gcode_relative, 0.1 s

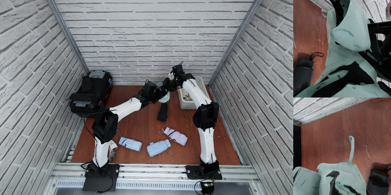R 539 -91 198, 42 49 -76, -5 -83 -56, 42. L 462 -74 202, 58 -65 -48, 2 -58 81, 94. Camera -94 29 861, 62 1 -78, 1 -100 -1

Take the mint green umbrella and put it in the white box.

T1 G91 G1 X1.2 Y-1.8 Z-0.1 A-0.1 B0.1 C-0.3 S0.0
T2 G91 G1 X-2.4 Y2.4 Z1.8 A0.0 B0.0 C0.0 S85.6
